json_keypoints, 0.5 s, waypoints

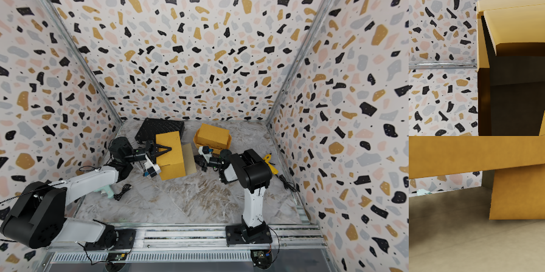R 331 -49 134, 21 98 0, 98 -21 -2, 0. L 308 50 254, 20 -98 -1, -1 1 -100, 2. Camera -62 -91 791, 64 -3 -77, -3 -100 2
{"right": {"points": [305.9, -166.4, 134.3, 321.7, -47.1, 134.6, 341.2, -51.3, 134.2]}, "left": {"points": [284.9, 167.6, 254.8, 308.3, 50.0, 242.7, 308.6, 49.8, 264.3]}}

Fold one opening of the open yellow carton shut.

{"right": {"points": [297.0, -132.8, 176.0, 315.4, -13.8, 174.8, 334.8, -18.5, 174.1]}, "left": {"points": [283.9, 165.9, 254.9, 306.6, 48.1, 243.7, 306.9, 48.0, 263.7]}}
